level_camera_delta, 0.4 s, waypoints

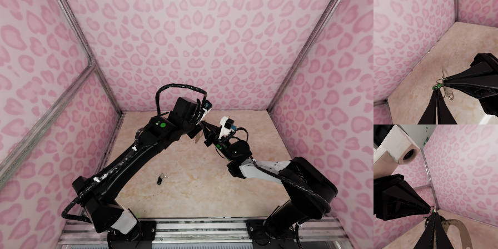R 69 491 414, -67 -37 64, 58 28 76, 2. L 36 475 414, 39 61 69, 66 34 -67, 2. Camera 800, -1 77 64, 100 1 0

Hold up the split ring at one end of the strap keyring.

R499501499492496507498 L500500500500500500498
